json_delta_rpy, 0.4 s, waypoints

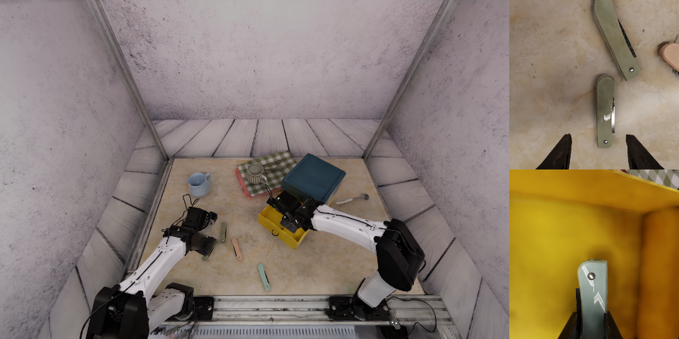R 308 -93 121, 53 -6 -85, 68 -57 46, 23. L 213 254 71, 30 -9 -95, -41 -91 -5, 44. Camera -129 57 903, 66 0 -75, 0 -100 0

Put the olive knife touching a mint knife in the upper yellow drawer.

{"right": {"position": {"x": -1.3, "y": -7.8, "z": -11.5}, "rotation": {"roll": -2.0, "pitch": 0.7, "yaw": -0.6}, "grip": 0.00}, "left": {"position": {"x": -12.2, "y": -0.7, "z": -0.7}, "rotation": {"roll": -0.8, "pitch": 3.8, "yaw": -1.2}}}
